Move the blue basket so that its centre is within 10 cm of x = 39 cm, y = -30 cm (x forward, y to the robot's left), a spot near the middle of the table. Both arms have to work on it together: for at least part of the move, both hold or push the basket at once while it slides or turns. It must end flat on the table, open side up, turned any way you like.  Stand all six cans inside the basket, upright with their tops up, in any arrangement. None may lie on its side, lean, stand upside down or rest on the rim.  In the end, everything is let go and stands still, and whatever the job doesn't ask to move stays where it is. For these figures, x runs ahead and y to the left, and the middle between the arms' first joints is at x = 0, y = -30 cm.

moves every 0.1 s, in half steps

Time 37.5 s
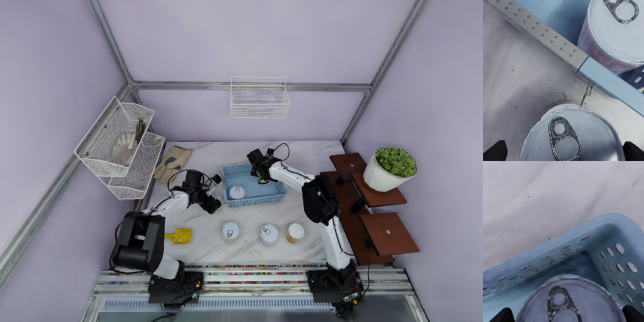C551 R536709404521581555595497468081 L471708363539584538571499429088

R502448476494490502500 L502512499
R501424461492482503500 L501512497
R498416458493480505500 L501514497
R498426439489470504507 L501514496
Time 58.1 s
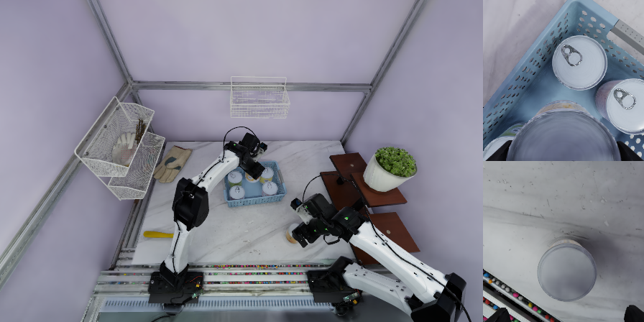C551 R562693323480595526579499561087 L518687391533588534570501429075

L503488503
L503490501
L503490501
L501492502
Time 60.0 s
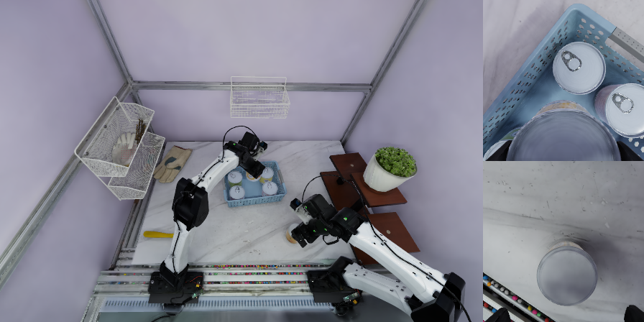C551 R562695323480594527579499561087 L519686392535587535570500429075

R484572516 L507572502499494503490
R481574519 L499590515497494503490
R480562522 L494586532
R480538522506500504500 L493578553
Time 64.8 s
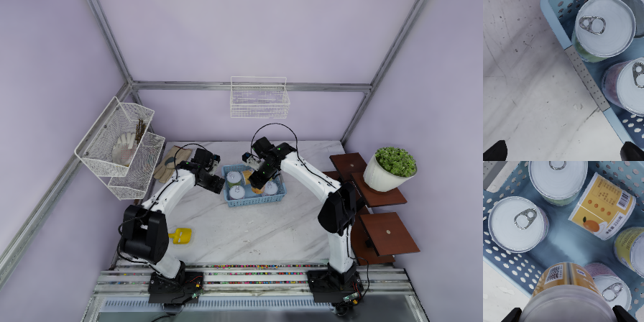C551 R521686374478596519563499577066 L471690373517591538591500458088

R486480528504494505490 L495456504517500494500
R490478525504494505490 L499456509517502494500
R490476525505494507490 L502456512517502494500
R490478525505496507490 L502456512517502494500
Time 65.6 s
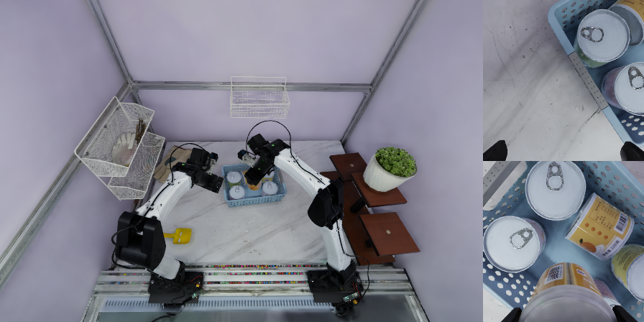C551 R517687380477596518561499579066 L470685373519588543591501459088

R498476513505496507490 L506490504
R499474511505498507490 L503498503
R500474513505498507490
R500474513505498507490
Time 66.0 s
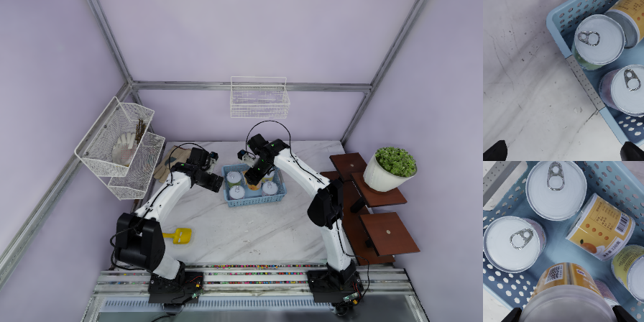C551 R516687380477596518561500579066 L470684373520587544591500458088

R500474513505498507490
R501478510504498505490
R499486504
R500494500
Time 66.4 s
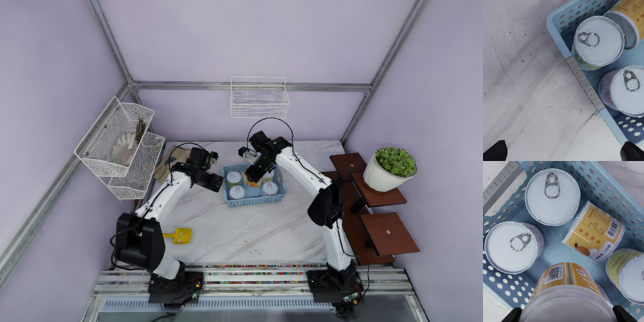C551 R517684382475595520561500580066 L470684373520587545591500458088

hold
L500504500
L499506498
L499506498
L499504498
L499504498
hold
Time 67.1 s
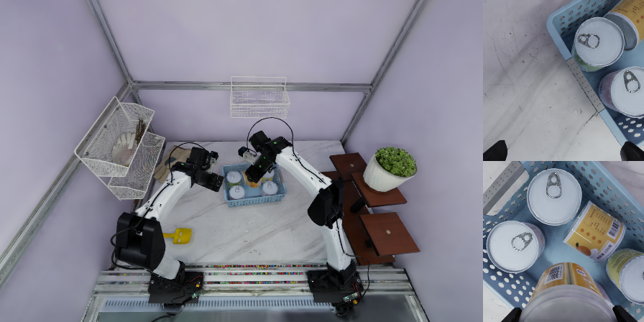C551 R517684381475595519560500580066 L470684374520587545591500458088

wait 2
R516498497500502500490 L507502502501504504500
R532494495 L516502505500508506500
R560490490500506500490 L530500509502514512500
R583474488503510503490 L541498513503520516500
R591450488508510506490 L547496513505524520500
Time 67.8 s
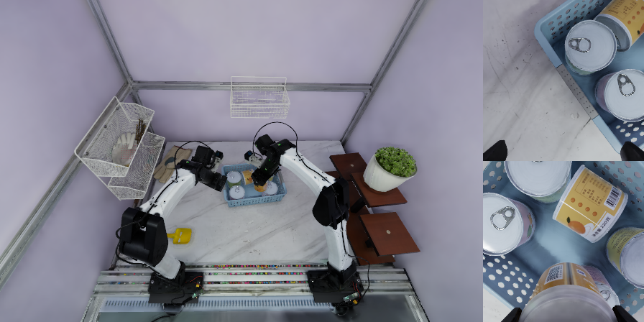C551 R526689379479597514563502577066 L475684375520588543587503452088

R590438490513508508490 L543498515505524521500
R585446490513506508490 L541502515505524521500
R584464486511506507490 L541502515504524524500
R559476488508504504490 L529502509504518518500
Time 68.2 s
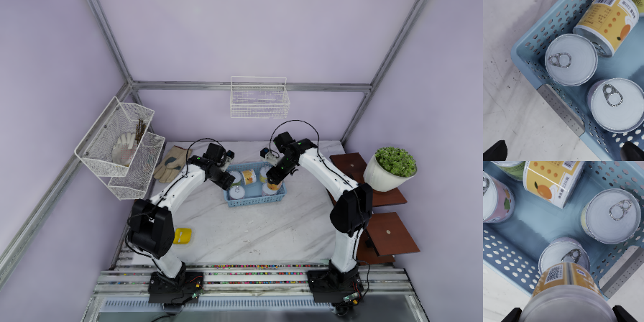C551 R541684378478596518568501573066 L483685378519589542580511441088

R559480488508504504490 L529502509505518520500
R564482489508504506490 L530504509507518519500
R580484481506504504490 L539504516507522521500
R565478486508504504490 L533504510506518517500
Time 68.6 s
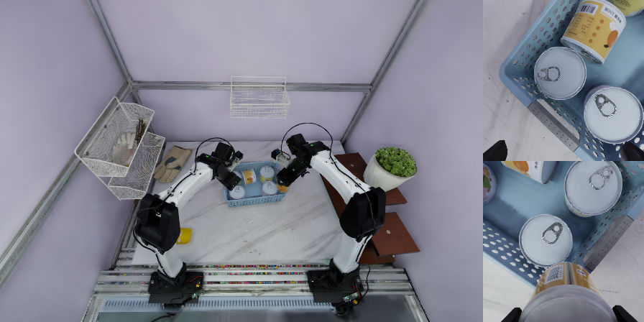C551 R553684376479596519571502570066 L489686380517589542572518433088

R564478489510504503490 L532506512507520519500
R562484485508502504490 L534506514509522520500
R567490481506502504490 L542506517511524519500
R569490485506504504490 L555512519512528523500
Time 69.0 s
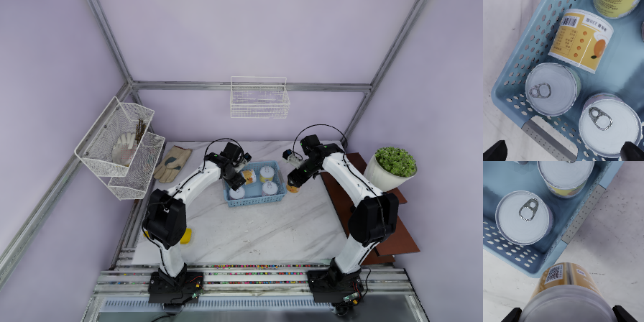C551 R564684375479596520574502567066 L495687381515589543563525426088

R562490485508502504490 L562512525515530525500
R533490486508498504490 L567512530519532525500
R513488489508496504490 L563512529520532523500
R497486492508496504490 L546508524519526519500
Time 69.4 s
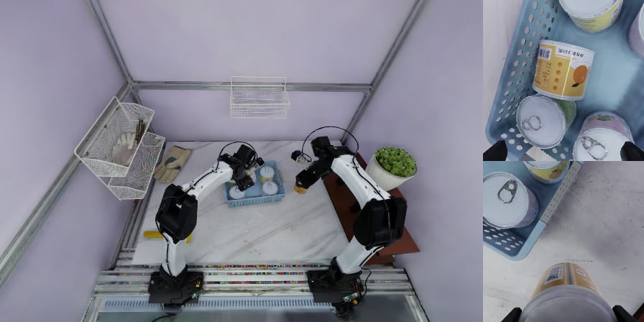C551 R571684374480595522575501566066 L505691384513588545546535419088

R495486493506496504490 L538504525518520515500
R495488491505498502490 L534500524517516513500
R495486491 L533500522517514511500
R495488493 L529500517514514510500
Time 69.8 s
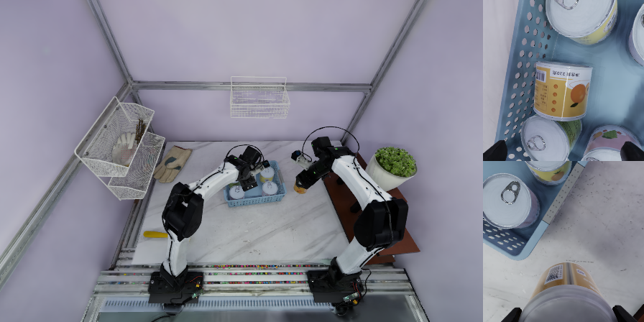C551 R570683374479595523575500567066 L510693386512586549537542417088

R499492496 L524500515513512506500
L522498516513510506500
L524498513512508504500
L525502512510508505500
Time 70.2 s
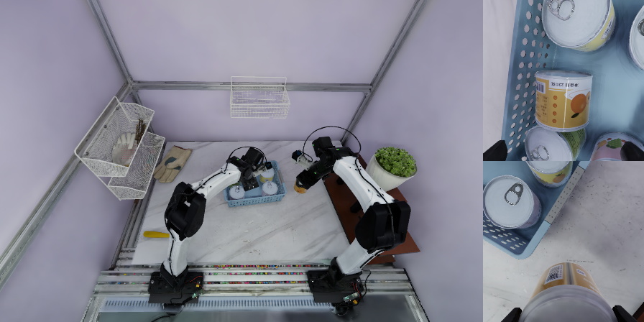C551 R570682373478595524574500567066 L512694387512585551532546417088

L523502511510508505500
L518500511508506504500
L511496509508502504500
L509494507507502502500
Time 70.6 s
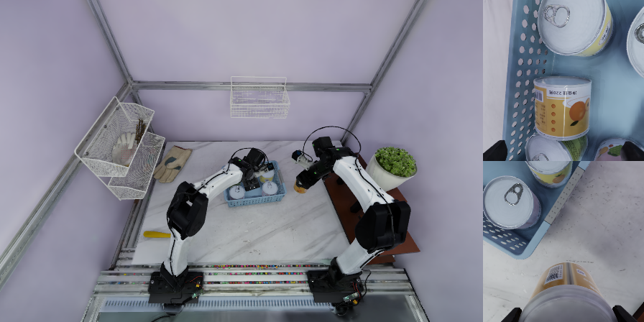C551 R570682373478595524574500567066 L513694388513584552529547417088

L508494506507500502500
L510496505
L508498504
L505498502
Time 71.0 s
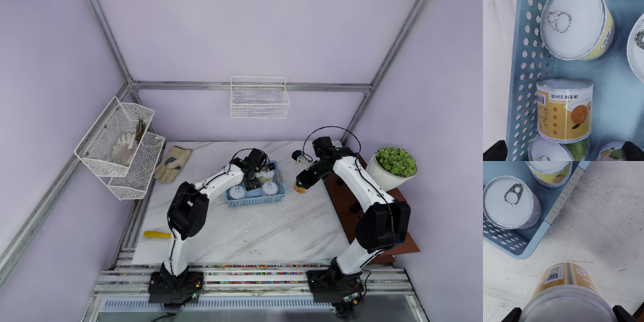C551 R570682373478595524574500567066 L514694388512583554528549418088

hold
hold
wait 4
L503512508
L503522516497502499500
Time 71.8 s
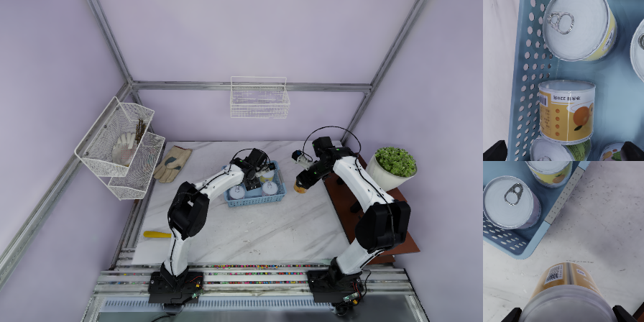C551 R570682373478595524574500567066 L515694389512583555528550418088

L505542528
L507554533496502495500
L503558539498502494500
L500558544498502494500
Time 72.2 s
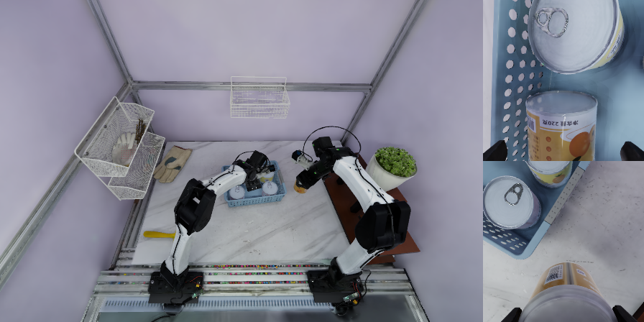C551 R570682373478595524574500567066 L516703393511584553527549417088

L501548540500502494500
L504542535500502494500
L503532527500504494500
L502526523500504494500
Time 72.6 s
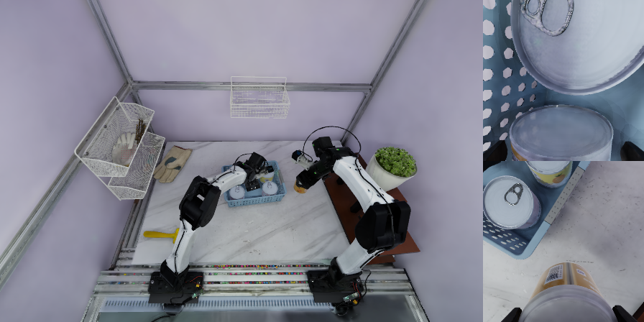C551 R570682373478595524574500567066 L516711398512584553527549417088

L500516517500502494500
L498510513
L501506508
L499504504
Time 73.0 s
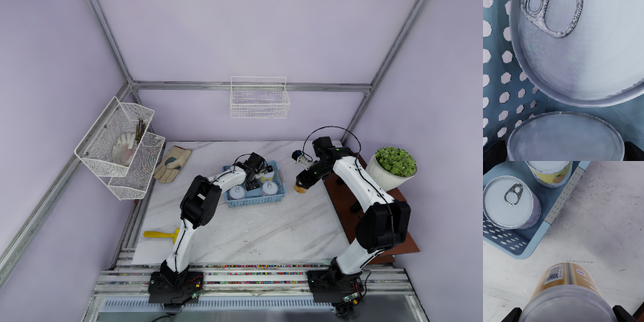C551 R570682373478595524574500567066 L516713399513583554528549417088

L499504504
L499504503
L499504503
L496504501
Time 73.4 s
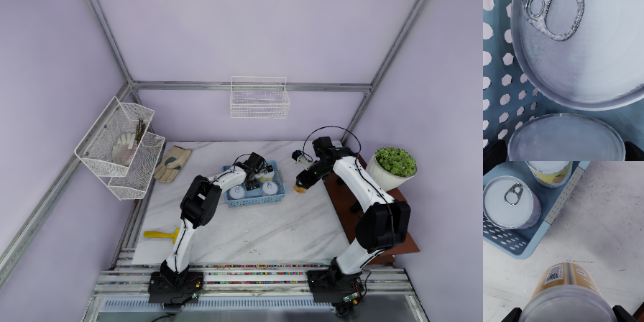C551 R570682373478595524574500567066 L516713400513583554528549417088

L496504501499502498473
L498502501499502498473
L499502498500502500485
L499502498500500500488
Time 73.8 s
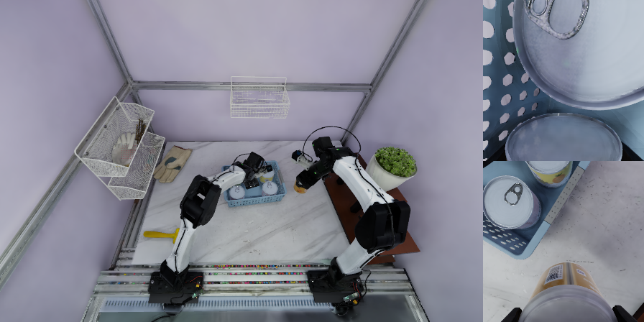C551 R570682373478595524574500567066 L516713400514583553528548417075

L499502498500500500488
L499502498500500500488
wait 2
L500492494
L501480491
L506450481
L510418469498500501490
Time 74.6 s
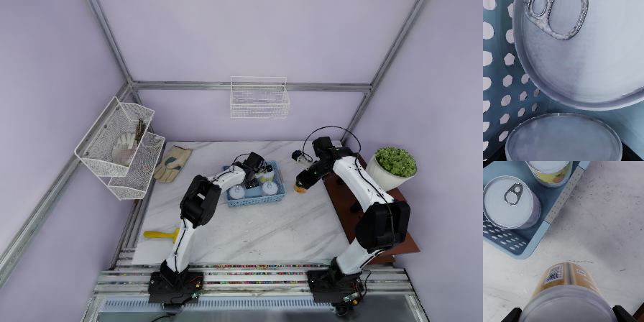C551 R570682373478595524574500567066 L516713400514584553527548417075

L510376456492502503490
L514334449491506503490
L517340462
L497342442494506502490
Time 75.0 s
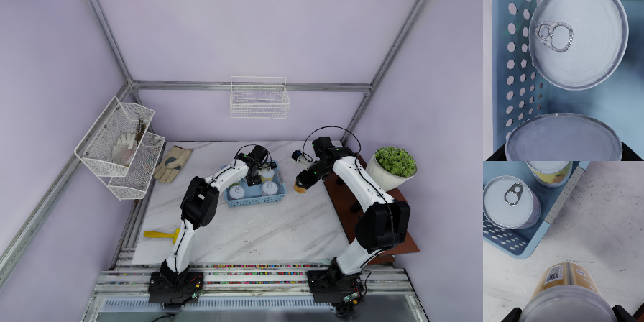C551 R570682373478595524574500567066 L518701395513588546523543413075

L472360414486508509490
L456388397480508515490
L450406392482510517490
L447420396484510516490
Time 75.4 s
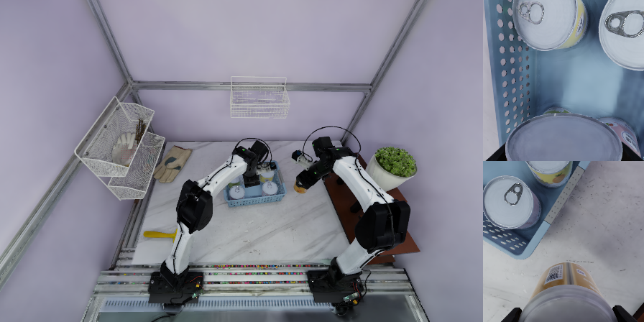C551 R570682373478595524574500567066 L513690383508593536518534408075

L446436398485510518490
L442450399484512522490
L442458399484512522490
L439460398485514524490
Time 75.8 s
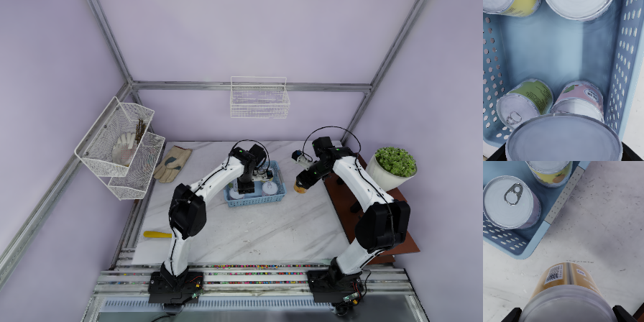C551 R570682373478595524574500567066 L506688370501597526510525404075

L438460399486514526490
L437458403488514525490
L434466407488514527490
L432476407490516531490
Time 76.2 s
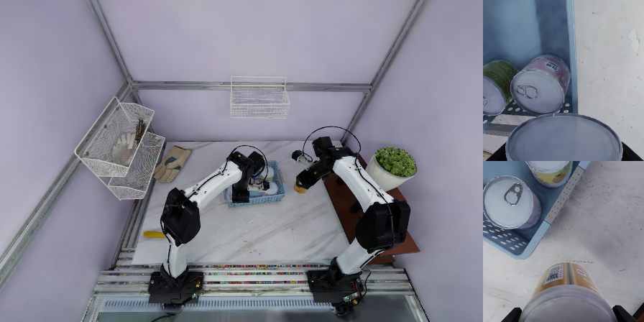C551 R570682373478595524574500567066 L500688358493598517501517402075

L431482412490516531490
L435492415490516533490
L434500419490518533490
L437502427492516532490
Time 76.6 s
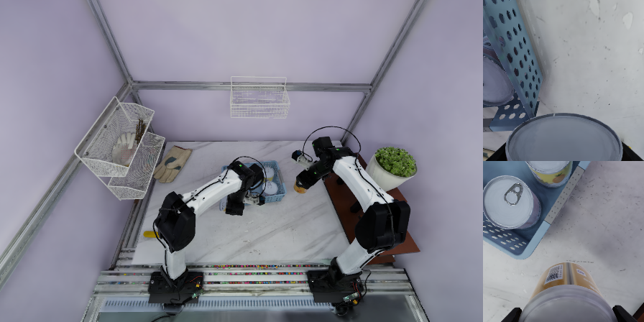C551 R570682373478595524574500567066 L493692346481598510492509401075

L439506434494516532490
L448504446497516528490
L453500455498514526490
L459494466501512521490
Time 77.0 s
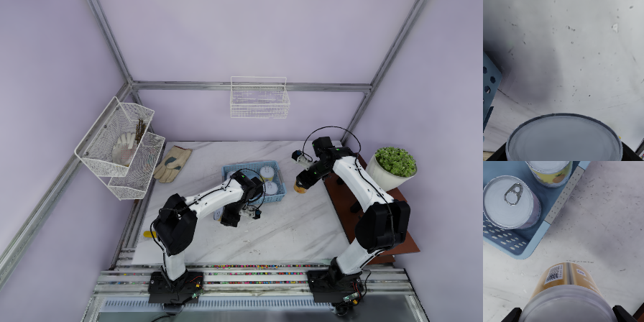C551 R570682373478595524574500567066 L488698338470595506485502401075

L464488474503510516490
L467484478503510516490
L470480481503510516490
L471480483503510514490
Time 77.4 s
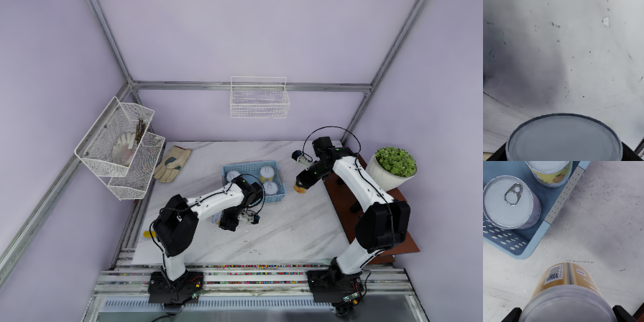C551 R570682373478595524574500567066 L487701335467594506482500402075

L470480481503508514490
L468482479501508516490
L470480481503508516490
L471476485503508514490
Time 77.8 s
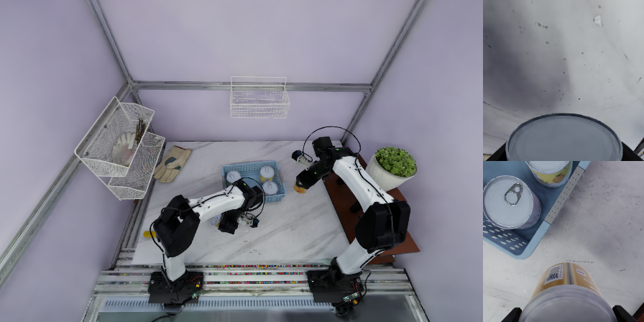C551 R570682373478595524574500567066 L486704334465593506480499402075

L473472488502506512490
L473468490504504511490
L473466490504504511490
L473466490504504511490
L473466490504504511490
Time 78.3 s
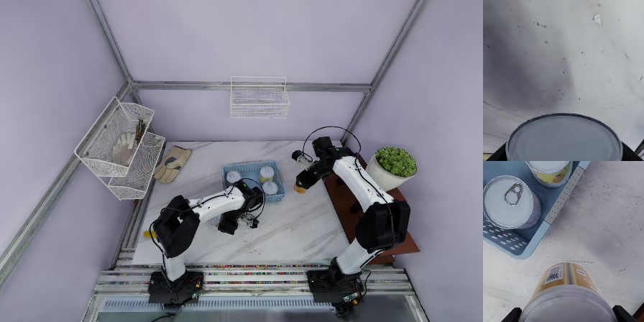C551 R570682373478595524574500567066 L485703334465593508479500402075

L473470488501504510490
L475478488498502511490
L480488490497502510490
L487496492496500508490
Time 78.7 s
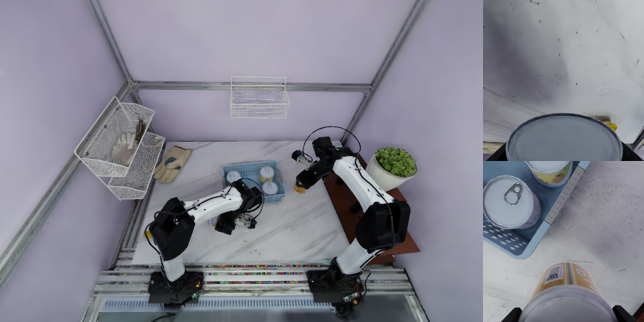C551 R570682373478595524574500567066 L483700333461592509477500403075

L496500495
hold
hold
hold
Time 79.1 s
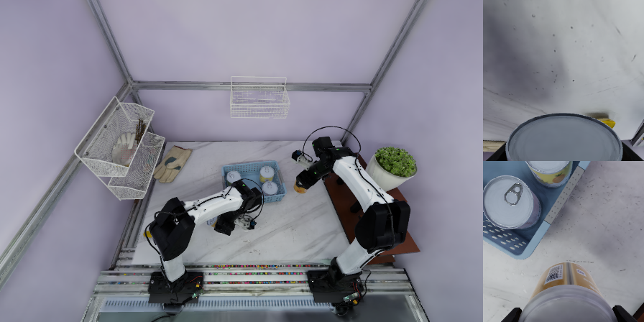C551 R570682373478595524574500567066 L482699332460591509477499403075

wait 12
L501512502499500504490
L501520502501500510490
L501534502505500520490
L499544504509502526490
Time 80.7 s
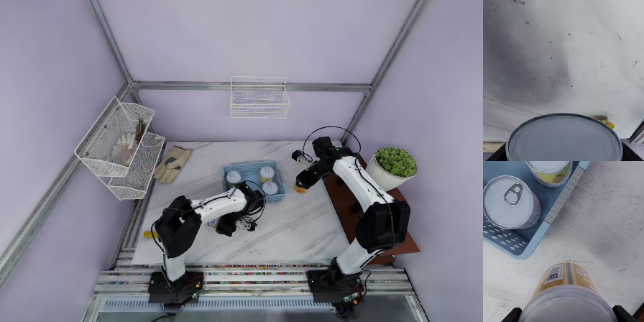C551 R570682373478595524575500567066 L482702332456590508478497403075

L496546506510502528490
L492546507511500526490
L487540506511500519490
L487536506509500514490
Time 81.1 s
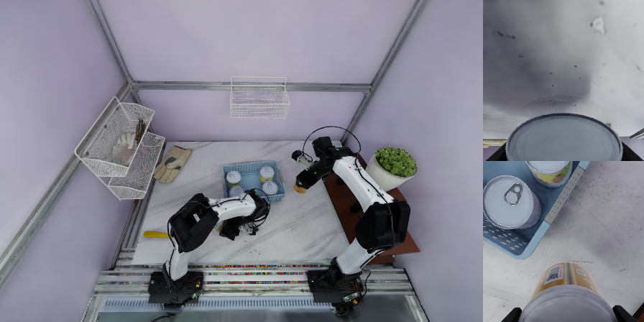C551 R570682373478595524575500567066 L484711332446584511477498403075

L484528503506500511490
L484520501503500509490
L483512500503502509490
L483506500503502508490
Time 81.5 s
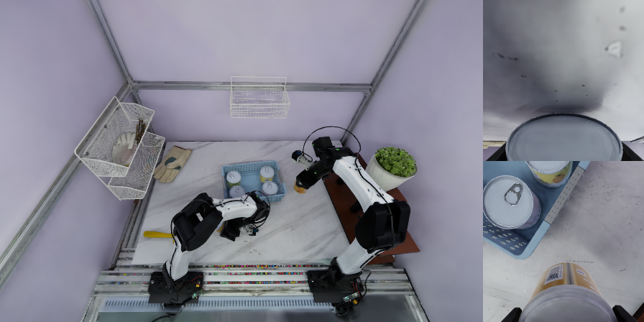C551 R570682373478595524575500567066 L484714333445583512478500402075

L482504498501502508490
L482504498501502508490
L484504497501502508515
L484504497501502508515
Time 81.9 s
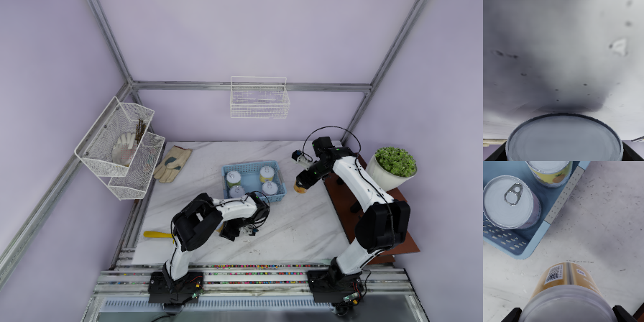C551 R570682373478595524575500567066 L483714333444582513478500403082

L486504496498502507512
L492504494
L496502495
L498502494
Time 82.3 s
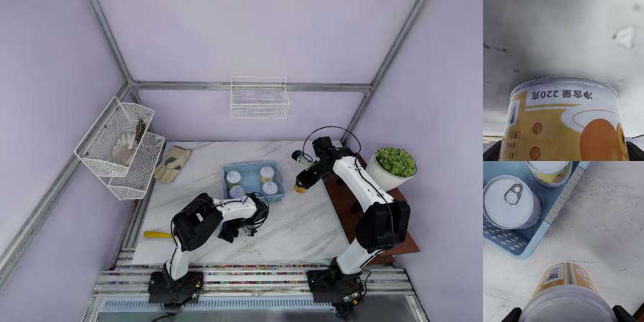C551 R570682373478595524575500567066 L482714333443581514477500403088

L498502494
L499502496
L499494496497500497500
L497486499497500492500
L496464499495500480500
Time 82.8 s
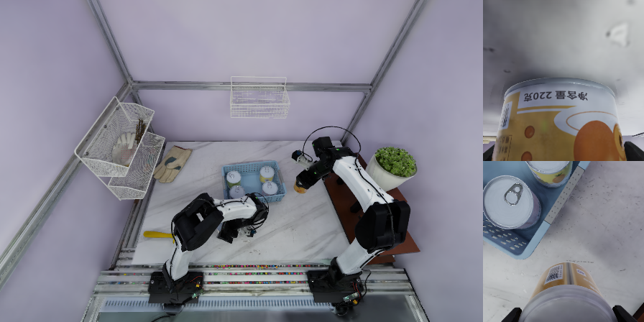C551 R570683373478595524575500567066 L481714332442581513476499403088

L496442499493500467500
L499420503493496454500
L501414502492494446500
L505426496490490446500
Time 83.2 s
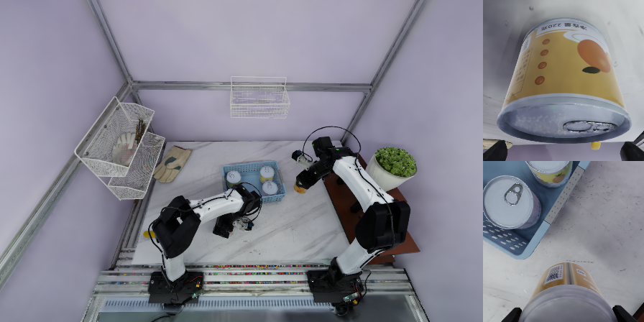C551 R570683373478595524575500567066 L479703333458590510480501402088

L513438494488488447500
L518454492491482448500
L523462494492476448500
L528468495499472448500
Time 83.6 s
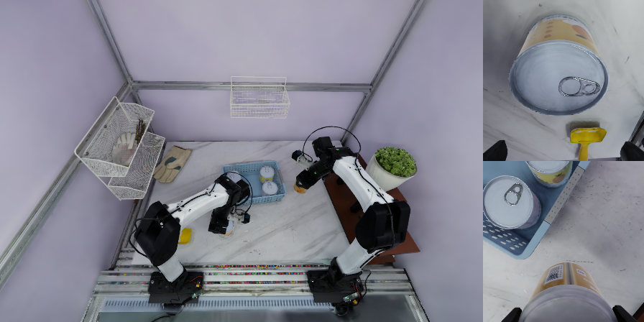C551 R570683373478595524575500567066 L478698332476597501490498400088

L528474495501468447500
L530480496505464447500
L532482500507462447500
L534482505511460447500
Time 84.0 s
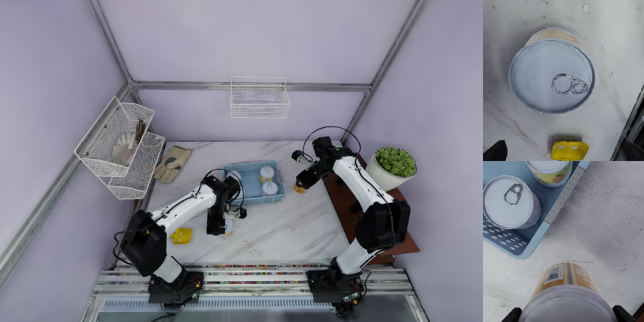C551 R570683373478595524575500567066 L478697329493600497507497400088

L537482508513460447500
L537482510518458447500
L539480514518458447500
L538478517522458448500
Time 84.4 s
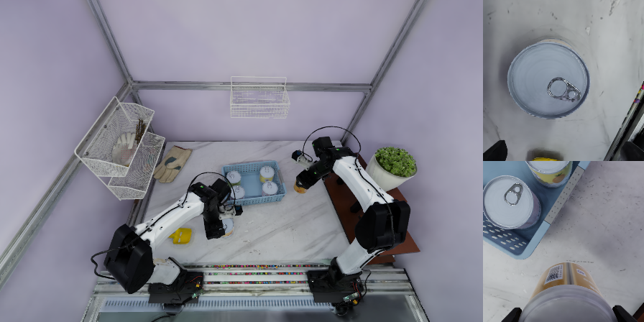C551 R570683373478595524575500567066 L478697327510599501527498404088

L539476520524458447500
L537476521527458448500
L538474523527456450500
L537472527528458452500
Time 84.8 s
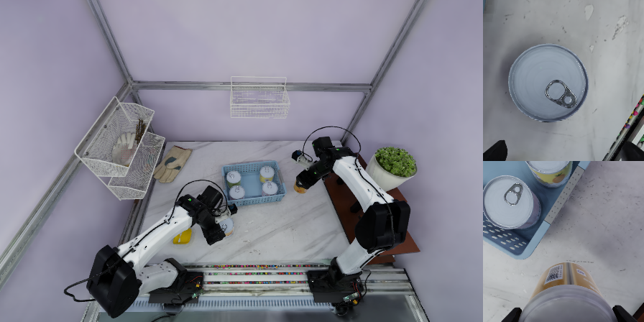C551 R570683373478595524575500567066 L478698325523597510543499410088

L536470530529460454500
L536468530528466459500
L536466530526472464500
L535464533522482471500
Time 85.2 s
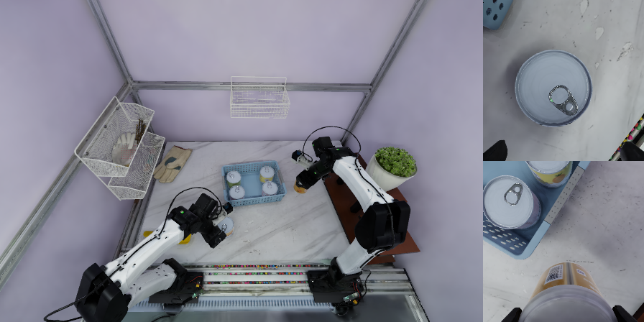C551 R570683373478595524575500567066 L479699324532592523560499420088

L530466532520490478500
L526468531519494481500
L522470528518496483500
L520470527518498485500
